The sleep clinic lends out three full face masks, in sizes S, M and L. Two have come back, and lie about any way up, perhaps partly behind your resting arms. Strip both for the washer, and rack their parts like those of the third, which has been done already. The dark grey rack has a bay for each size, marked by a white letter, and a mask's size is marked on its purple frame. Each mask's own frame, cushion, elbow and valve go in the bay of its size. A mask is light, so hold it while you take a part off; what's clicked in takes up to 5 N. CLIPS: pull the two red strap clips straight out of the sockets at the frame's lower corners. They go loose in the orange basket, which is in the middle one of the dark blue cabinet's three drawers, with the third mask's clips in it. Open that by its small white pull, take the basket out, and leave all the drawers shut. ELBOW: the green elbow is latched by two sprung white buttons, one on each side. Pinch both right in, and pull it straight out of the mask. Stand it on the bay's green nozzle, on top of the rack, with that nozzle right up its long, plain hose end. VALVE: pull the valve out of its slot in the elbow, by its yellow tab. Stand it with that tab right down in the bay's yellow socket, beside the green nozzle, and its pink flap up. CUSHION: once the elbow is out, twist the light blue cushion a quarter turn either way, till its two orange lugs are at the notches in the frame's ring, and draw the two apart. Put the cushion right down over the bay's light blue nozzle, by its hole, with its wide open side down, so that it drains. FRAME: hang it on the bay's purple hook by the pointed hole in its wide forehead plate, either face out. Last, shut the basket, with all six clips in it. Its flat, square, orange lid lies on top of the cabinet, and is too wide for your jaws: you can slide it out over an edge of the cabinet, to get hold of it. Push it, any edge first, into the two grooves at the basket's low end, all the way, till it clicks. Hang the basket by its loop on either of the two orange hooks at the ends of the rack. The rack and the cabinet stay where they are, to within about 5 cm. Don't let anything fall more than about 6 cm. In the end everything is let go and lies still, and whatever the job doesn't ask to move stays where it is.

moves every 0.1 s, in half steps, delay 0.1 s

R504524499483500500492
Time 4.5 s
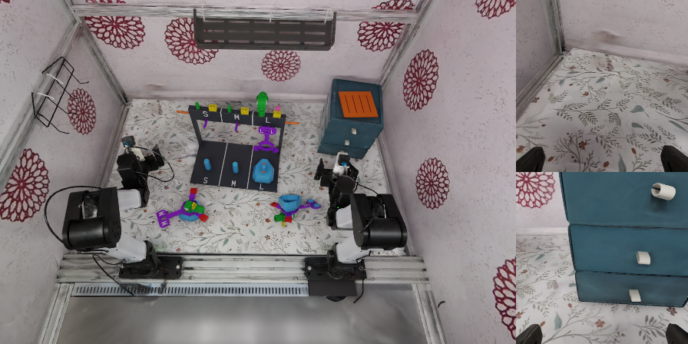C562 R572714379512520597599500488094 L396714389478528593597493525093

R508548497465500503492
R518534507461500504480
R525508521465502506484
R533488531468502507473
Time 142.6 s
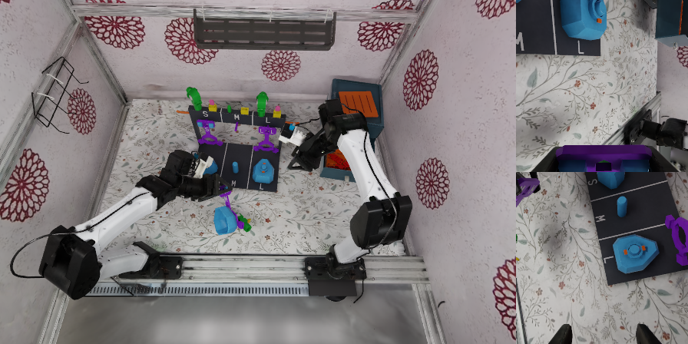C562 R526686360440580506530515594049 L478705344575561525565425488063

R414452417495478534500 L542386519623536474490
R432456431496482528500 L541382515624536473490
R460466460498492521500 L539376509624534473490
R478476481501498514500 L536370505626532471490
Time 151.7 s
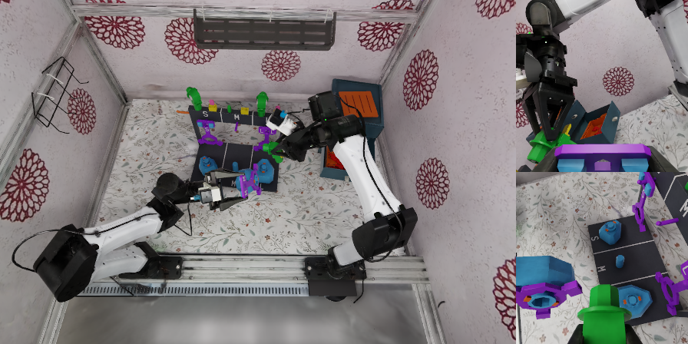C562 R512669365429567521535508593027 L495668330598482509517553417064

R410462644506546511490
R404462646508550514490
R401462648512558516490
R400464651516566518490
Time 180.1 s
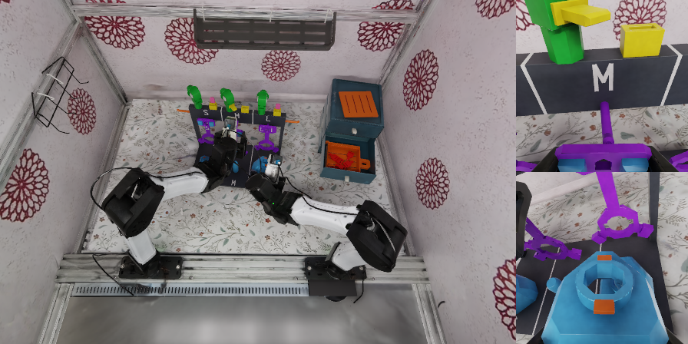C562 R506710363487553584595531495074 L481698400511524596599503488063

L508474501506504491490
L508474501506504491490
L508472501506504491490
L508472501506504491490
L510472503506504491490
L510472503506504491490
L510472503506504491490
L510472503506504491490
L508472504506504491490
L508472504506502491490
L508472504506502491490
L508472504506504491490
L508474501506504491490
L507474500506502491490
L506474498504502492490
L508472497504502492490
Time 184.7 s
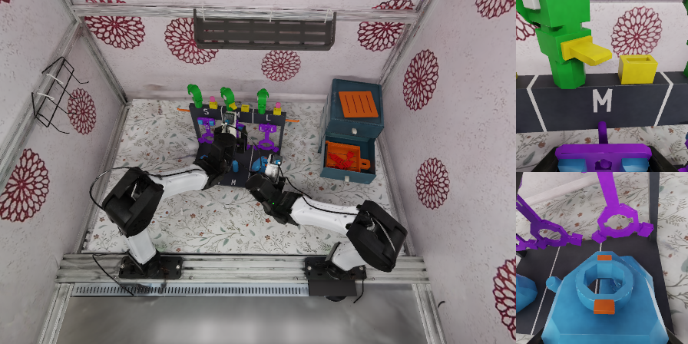C562 R506710363487553584595531495074 L482694402513520597599498487064

L500520520
L499520518
L500520520
L499520518
L500520520
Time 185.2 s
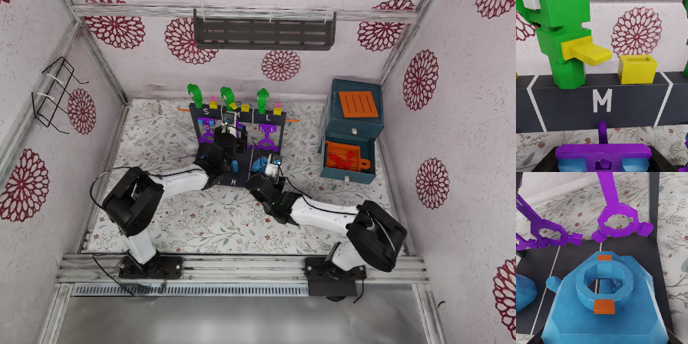C562 R506710363487553584595531495074 L482694402513520597599498487064

L499520518
L500520520
L499520518
L499520518
L500520520
L500518510
L500518503
L499516496
L499514488
L497512482
L496510478
L498506477500500500490
L497502480
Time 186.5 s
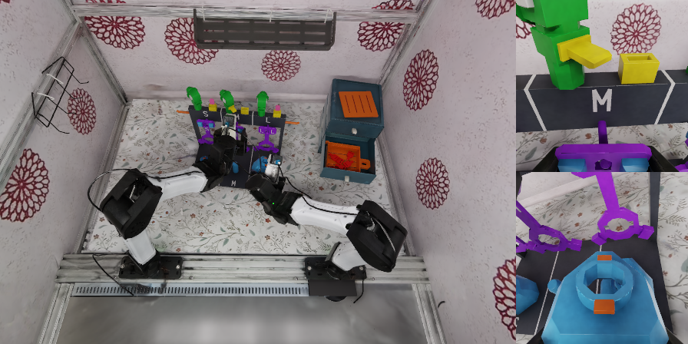C562 R506710363487553584595531495074 L482694400513520597599499487064

L498500474
L497498470
L497500475
L498504481
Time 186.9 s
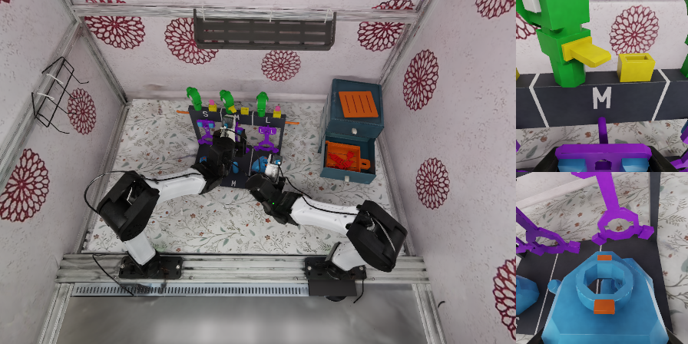C562 R506710363487553584595531495074 L482693398514519597599498486064

L498514487
L496522488
L496522488
L496524488
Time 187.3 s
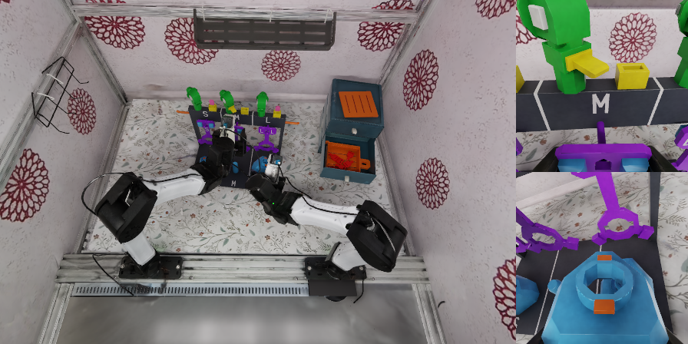C562 R506710363487553584595531495073 L482691398514518597599497487064

L497520490
L498512494
L499504498
hold
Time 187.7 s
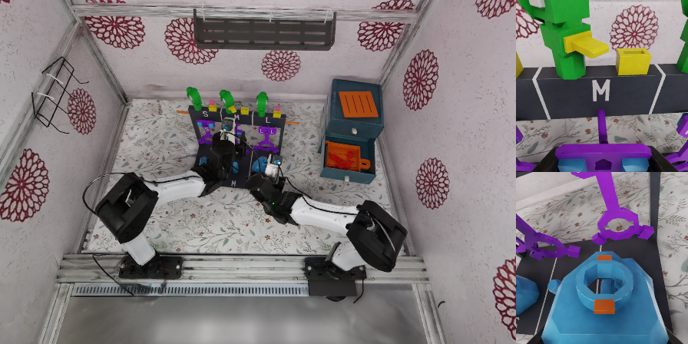C562 R506710363487553584595531495073 L482694396513520597599498487064

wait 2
L498502501
L498504504
L499506506
L500506507
L503508508500502503490
L504510509
L504512509
L506512508
L505512506
L505512506
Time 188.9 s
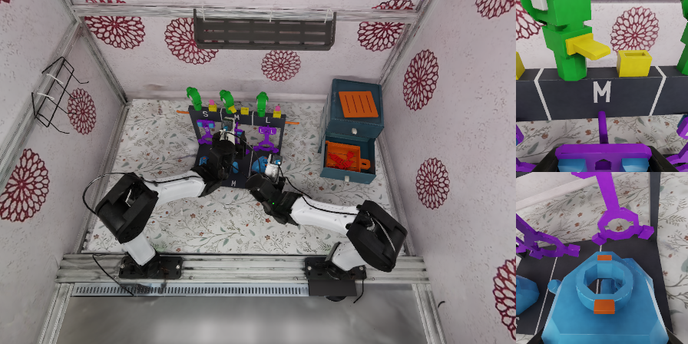C562 R506710363487553584595531495073 L481693396513519597599498487064

L505514506
L505514506
L505514506
L503510508
L501504504
L499496506
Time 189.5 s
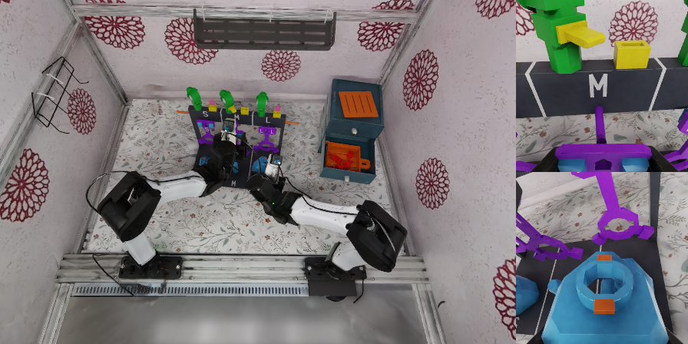C562 R506710363487553584595531495073 L482696396514520597599499486064

L498494504
L498494504
L500494503
L500494503
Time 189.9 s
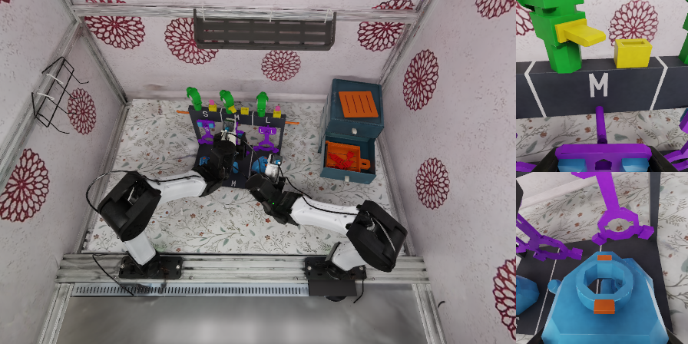C562 R506710363487553584595531495073 L482696397514520597599499486064

L501494502
L501496502
hold
hold
hold
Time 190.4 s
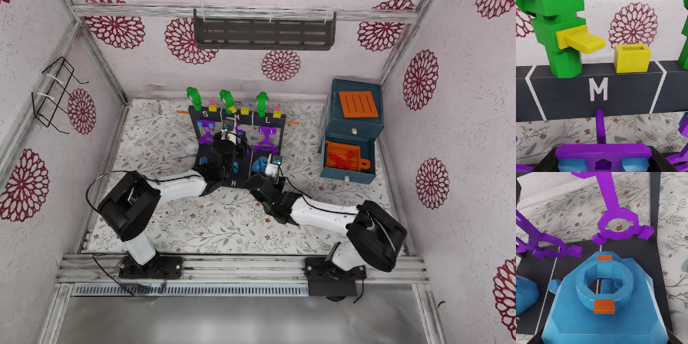C562 R506710363487553584595531495073 L482695397514520597599499486064

hold
L501502504
L501502512
L501502514
L500504517
L501504514
L502504516
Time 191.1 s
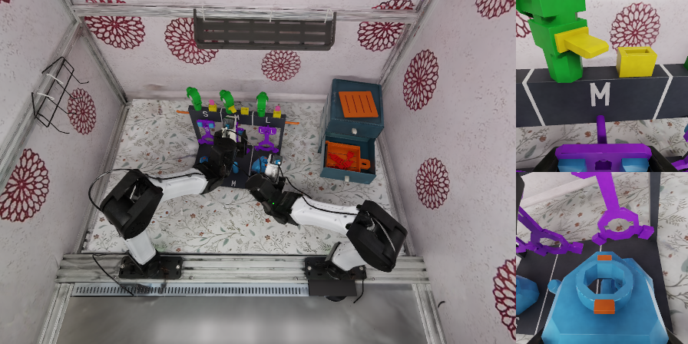C562 R506710363487553584595531495073 L482695399513520597599499487064

L501502512
L502500506
hold
hold
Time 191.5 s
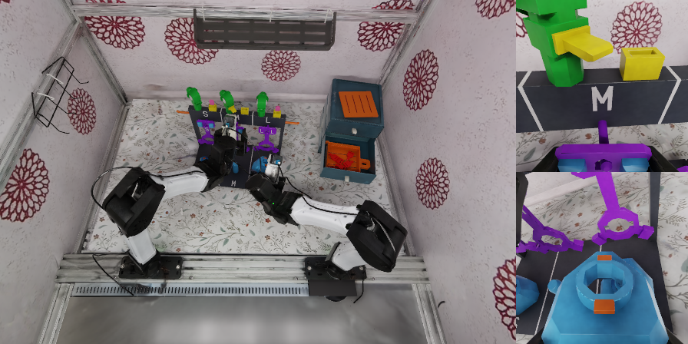C562 R506710363487553584595531495073 L482696401513520597599499487064

hold
L504500505
L503500510
L504502515
L500504517
L500504517
L500504517
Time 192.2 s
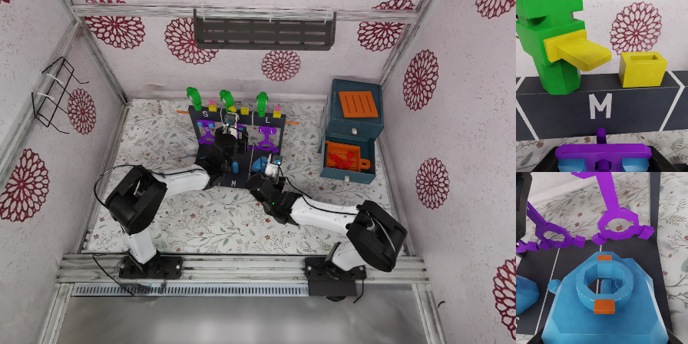C562 R506710363487553584595531495073 L483696403513520597599499487064

L501502512
L501502504
hold
hold
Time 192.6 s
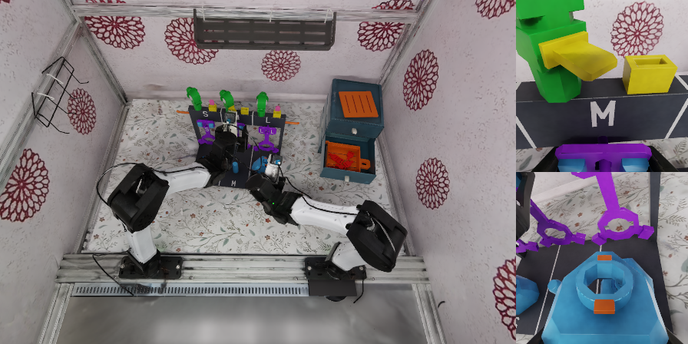C562 R506710363487553584595531495073 L483696405513520597599499487064

hold
L500502500500500500521
L500502500500500500521
L500502500498500501519
L499504498
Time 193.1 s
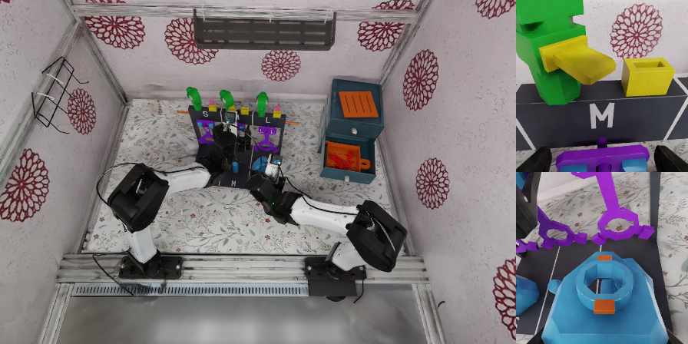C562 R506710363487553584595531495073 L483696405514519597599498486083

L499506498
L499506498
L497510472494502505500
L495512444490504507500
R498494504506500501490 L482500419488508511500
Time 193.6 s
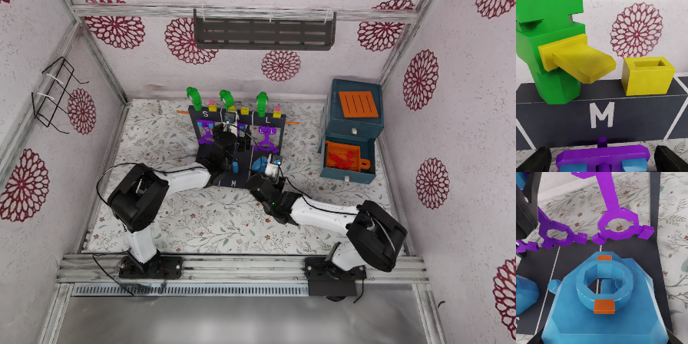C562 R506710363487553584595531495073 L483697405513520597599499486083

R499486508508500501490 L471482404488512511500
R483484520516500495490 L462466426492512509495
R468484531523498488490 L460470450490512507495
R446494545530498480490 L469504461484516515486
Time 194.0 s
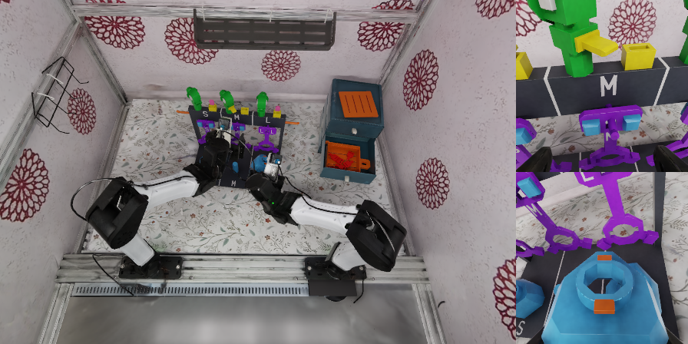C562 R505709364486549586595532497073 L478691394517524596598502482080

R427494552535498477490 L470534463474520522489
R419500555538498474490 L454528455472522523494
R418504554540500473490 L439508448473524520500
R426516545535500474490 L427482445480520513500
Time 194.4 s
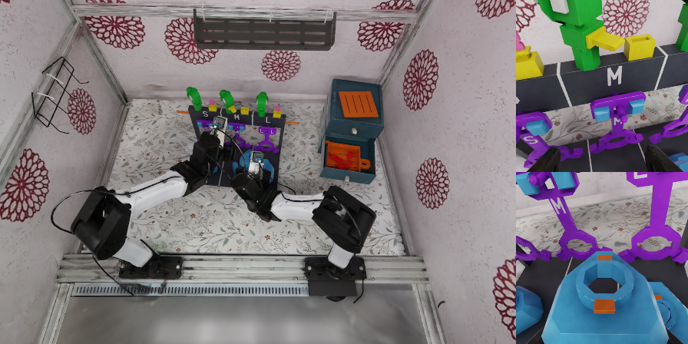C562 R493713371490540591598519503073 L473691390523533592596506474068

R431526538532502476490 L429470445484516509500
R447528527526502481490 L454498445482518509486
R462530519520502487490 L476528448477520512486
R481528512515502494490 L484546438471524514490
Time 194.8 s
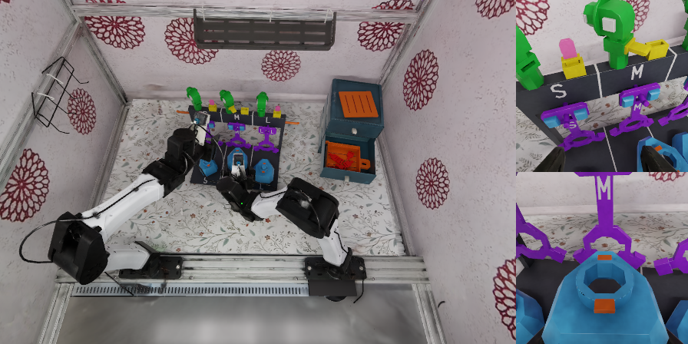C562 R482721377492530595600506506073 L462683385527537589595508468058

R489530508510504497490 L480548425468528514500
R495538504506502495490 L459524398469530508500
R498546501504502495490 L445508379468530504500
R500534497 L441500367473528500488
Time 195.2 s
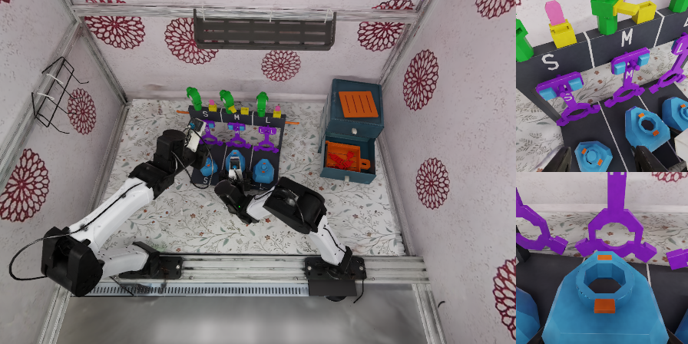C562 R480727378494526596600503506073 L457685376534548581590507458052

R500518497 L446502363474528499488
L459508388479522498489
L467512412483516500495
L485520444486512501500
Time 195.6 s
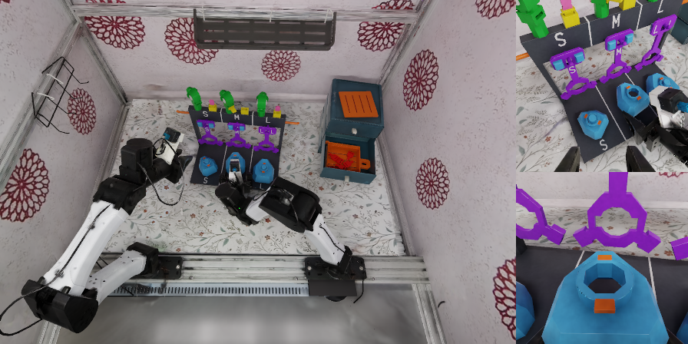C562 R480730378494526596600503506073 L447679360541551576587503450037

L498522464487510500500
R502506499 L505516476490508500500
R502506499 L505512484494506499500
R502506499 L503508488
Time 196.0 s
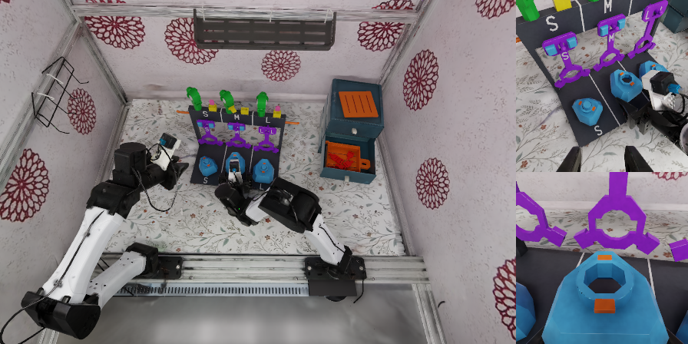C562 R480730378494525597600502505073 L446680356543555572585501447036

R500502500 L503506490
L501506492
L500506493
L499506496
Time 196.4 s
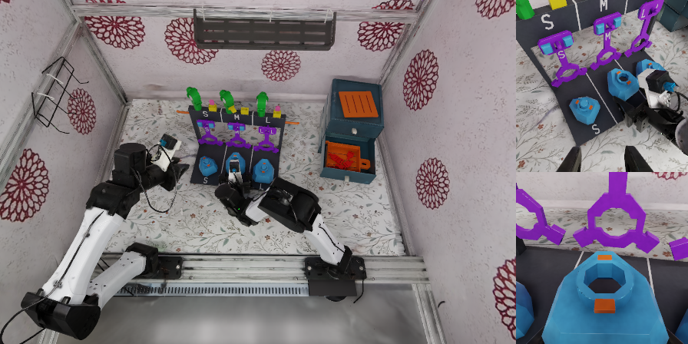C562 R480730378494525597600502505073 L446680355545555571584501446036

L499508498
L500508500
L500506500
hold
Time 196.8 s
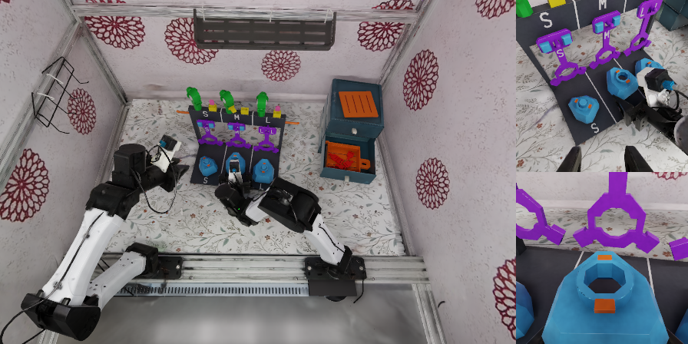C562 R480730378494525597600502505073 L446681354545555570584500446036

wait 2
R497508500500500503490
R493514498501502504490
R493522498
R496522498
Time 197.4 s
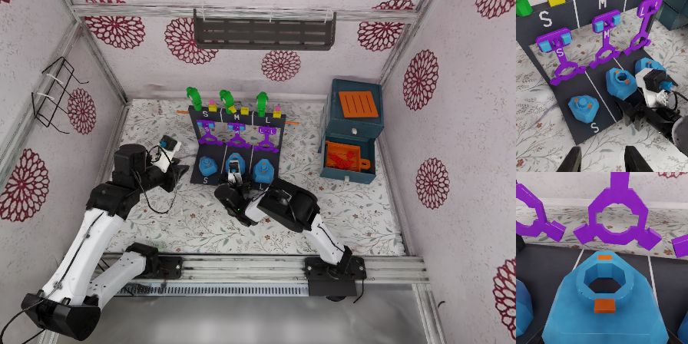C562 R480732377495525597600501505073 L446681354545555570584500446036

R500518500502502506490
R501516502502502506490
R498510501502500506490
R498502501502500506490
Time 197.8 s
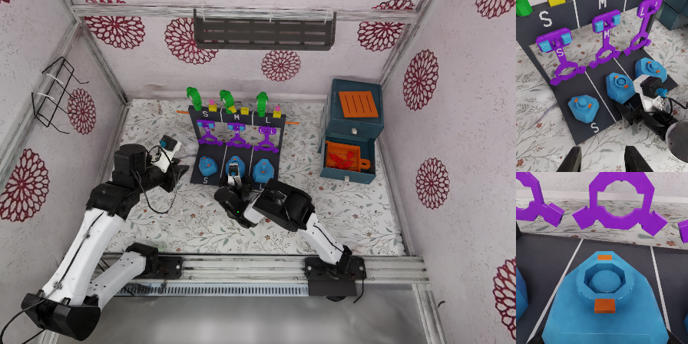C562 R480736377495526597600500505073 L446681354545555570584500446036

R497496502502500506490
R498496501
hold
hold
hold
